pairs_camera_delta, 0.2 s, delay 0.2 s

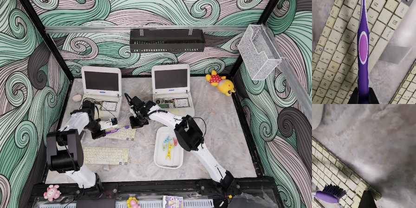R -130 136 1061, -43 51 74, 83 -9 55, 0. L -296 169 1004, 20 48 86, 37 77 -52, 13. Camera 987, 1 -53 -84

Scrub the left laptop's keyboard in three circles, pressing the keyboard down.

R: position x=+6 y=+8 z=+5 rotation rx=-1.0 ry=+1.5 rz=-0.4 | L: position x=-7 y=+1 z=-5 rotation rx=+0.5 ry=-1.6 rz=+0.4 grip=-2
